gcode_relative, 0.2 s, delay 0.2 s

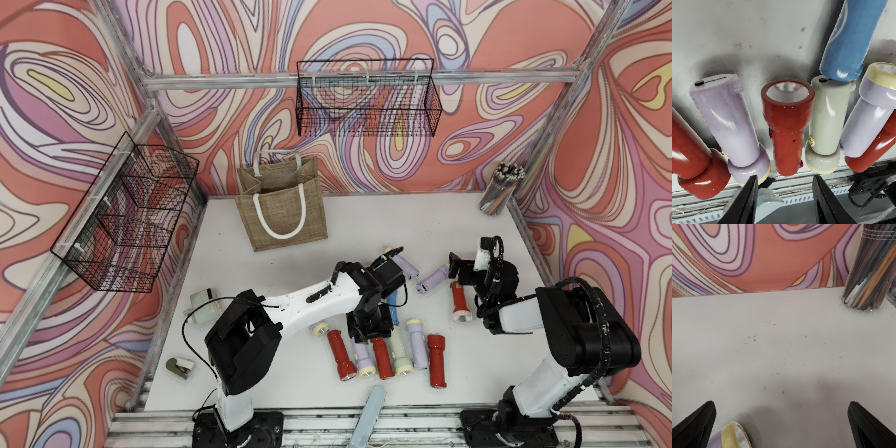R 415 -305 85, 94 2 -35, -1 -100 -8, 96. L 183 -15 89, -14 -22 -97, 10 -97 20, 41. Camera -94 65 882, 63 1 -78, -1 -100 -2

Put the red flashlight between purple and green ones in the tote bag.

T2 G91 G1 X-0.7 Y-1.4 Z-3.4 A0.0 B0.2 C0.0 S40.4
